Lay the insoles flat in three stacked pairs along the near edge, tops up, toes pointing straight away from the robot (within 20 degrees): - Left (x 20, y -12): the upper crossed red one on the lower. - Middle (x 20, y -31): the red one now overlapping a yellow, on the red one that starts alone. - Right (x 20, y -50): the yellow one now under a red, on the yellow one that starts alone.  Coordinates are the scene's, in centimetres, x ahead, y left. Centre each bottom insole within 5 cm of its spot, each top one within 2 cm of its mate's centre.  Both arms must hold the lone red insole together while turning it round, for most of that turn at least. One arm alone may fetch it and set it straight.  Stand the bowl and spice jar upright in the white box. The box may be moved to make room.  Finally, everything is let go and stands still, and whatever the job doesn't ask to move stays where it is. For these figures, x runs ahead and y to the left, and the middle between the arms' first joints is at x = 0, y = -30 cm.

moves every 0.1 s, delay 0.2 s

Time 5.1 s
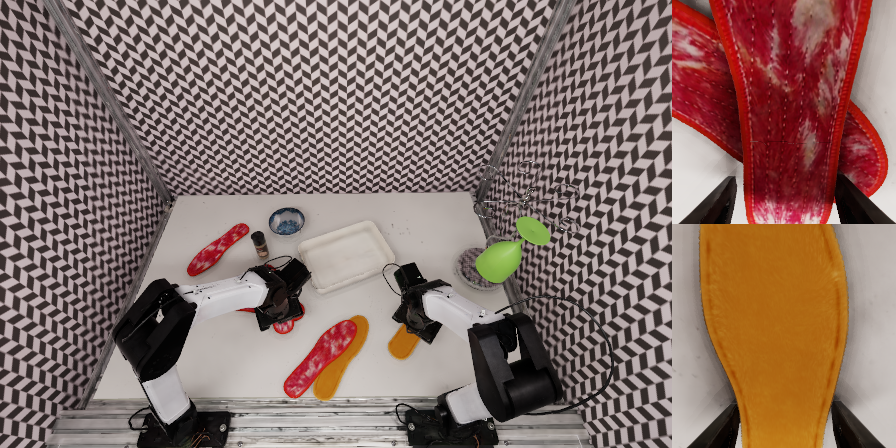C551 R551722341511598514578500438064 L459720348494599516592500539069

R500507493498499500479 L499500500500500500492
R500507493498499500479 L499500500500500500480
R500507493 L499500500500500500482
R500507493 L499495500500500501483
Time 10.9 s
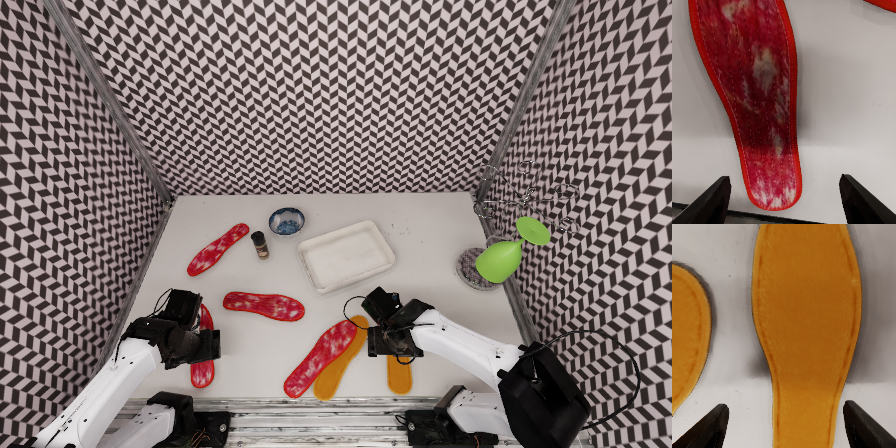C551 R530713325500599515600501498081 L414711321498598518599499516079

R436476490499544493500 L525485537503549498500
R436476491500547493500 L527485539504549498500
R444476492501545494500 L527486538504550498500
R453478492501541493500 L527486537504550497500
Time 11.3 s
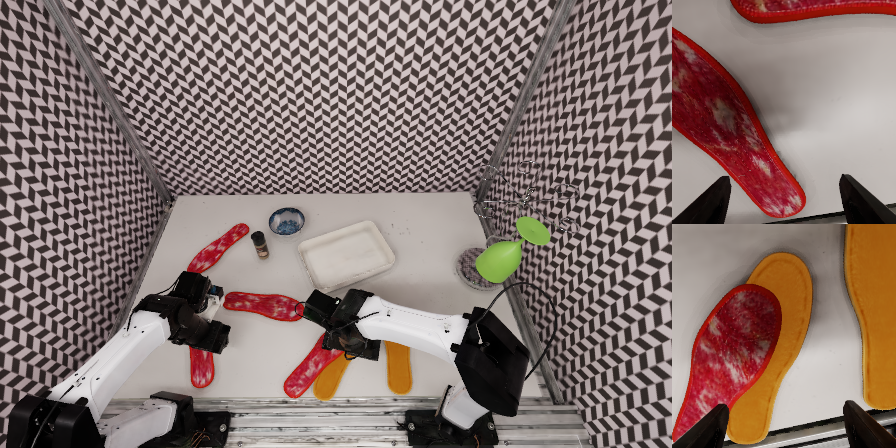C551 R504706322506599512596498472081 L419709329503599513596500474079

R473483491500533492500 L527486536503550497500
R487487491499525492500 L527487535503550497500
R503492492499517492500 L528488533502550497500
R510494494499510493500 L527488530501550497500
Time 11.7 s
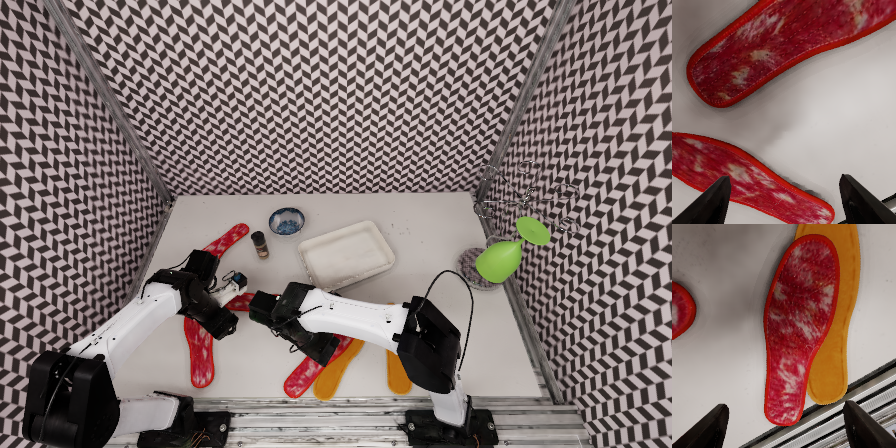C551 R483700322510599510581498442081 L425705340510599511575500433079

R511495495499506495500 L527488528500550498505
R509496496499503496500 L527489527500550498505
R507496497499502496500 L526491522499546498500
R507496497499502496500 L523492518498542498500
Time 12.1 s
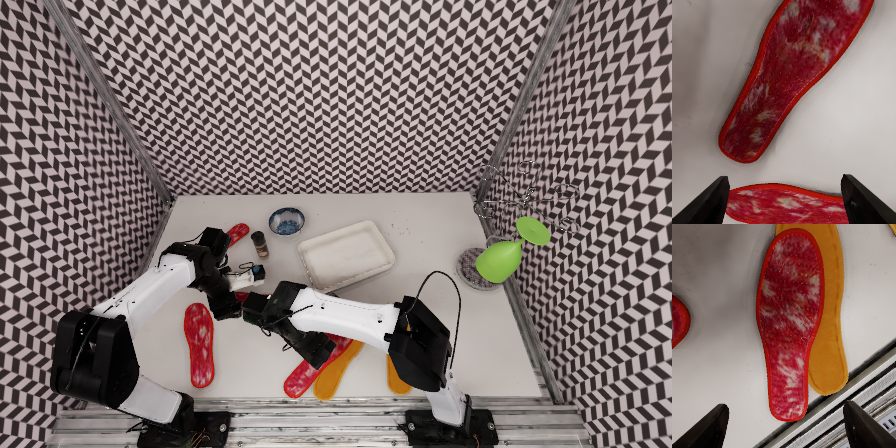C551 R483700321514599508575495434081 L431702352514599507537501407082

R505496498499501497500 L518494510498533498500
R503498498 L515495506497526497500
R502500499 L512497499497517497500
L510499497497510497500
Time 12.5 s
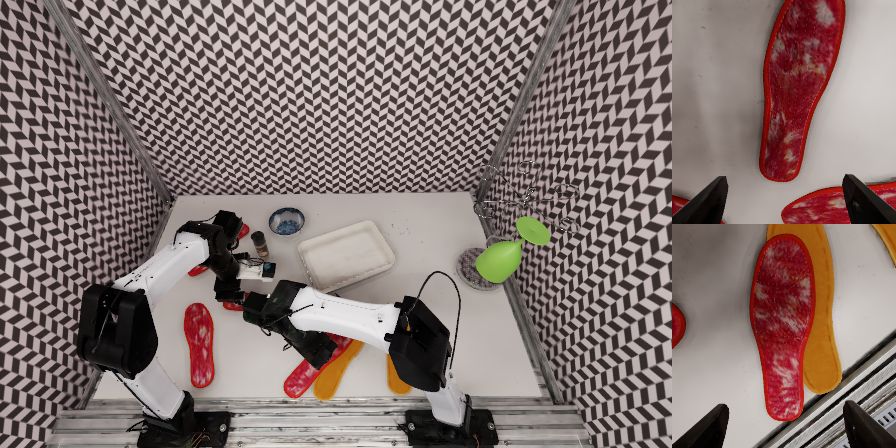C551 R484698320517598507574493433081 L436700360515599502500502400083

L509500496497506498500
L509500497498504498500
L509500497498503498500
L509500498498502498500
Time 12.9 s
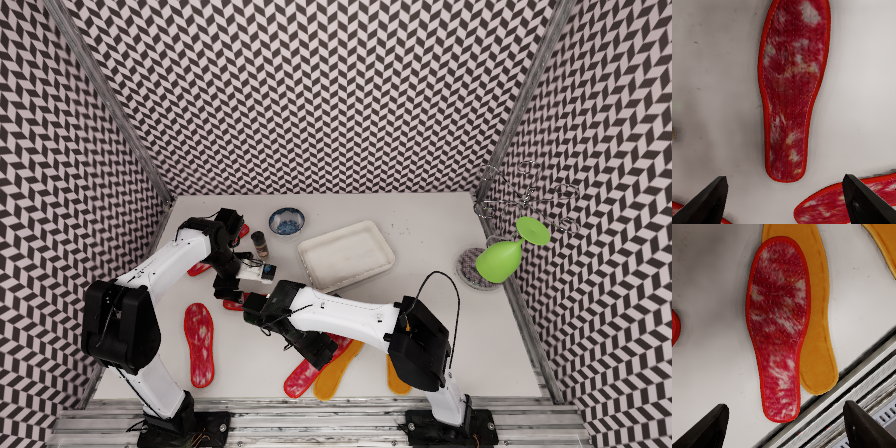C551 R485699320518598507573491433081 L436699360515599500491501400083

L508500499498501498500
L505500500
L502499500
hold
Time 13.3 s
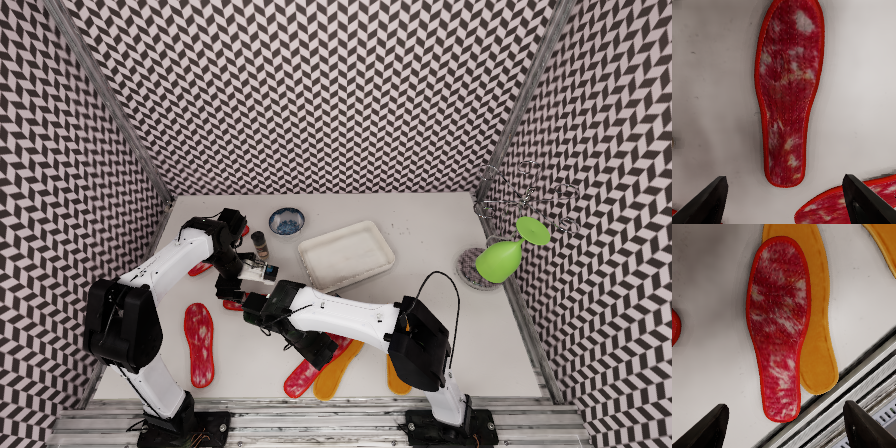C551 R485699320518598507573491433081 L438700360517599498489500401083

hold
hold
hold
R498507500 L494505501500501500500
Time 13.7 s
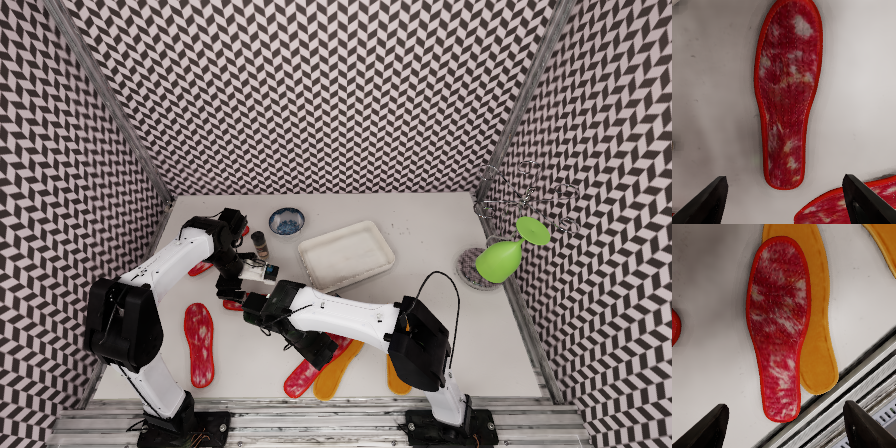C551 R485699320518598507573491433081 L439700359517598497488499401083

R498514499 L487510502
R497531497 L480526503500503500500
R498547495 L474541503500504500500
R498553495 L480552502499504501500
R495551497 L489552503501503500500
R493539500502502503500 L496540506503502500500
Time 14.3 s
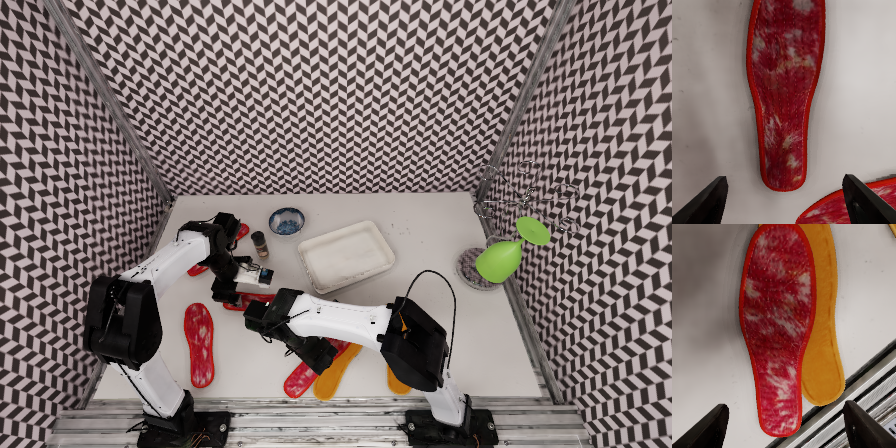C551 R485707318519598506574490434081 L434706359517598495487498401083

R493531501502502504500 L497530506504501499500
R495522501501502503500 L497520507504501499500
R498517501 L496517504
R500511500 L496516501
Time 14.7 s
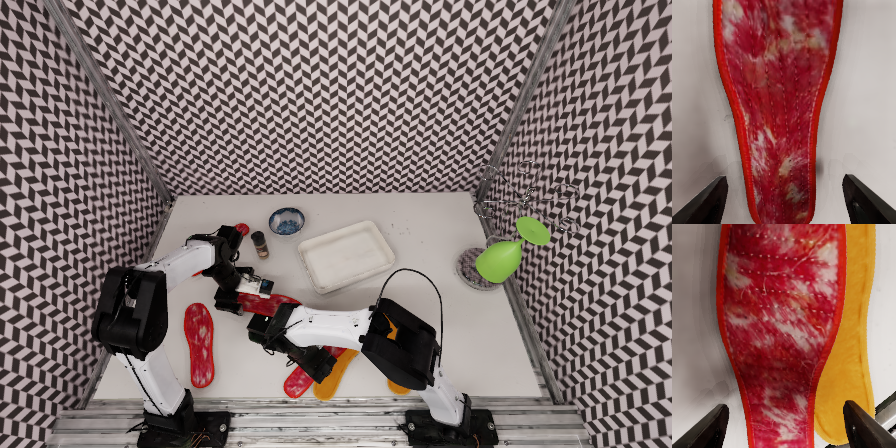C551 R484719318519598507574490433081 L433718360517598495484498401083

R502508500 L495516499
R504506499 L495515498
R505506499 L495513498
R505506499500501499496 L495510497
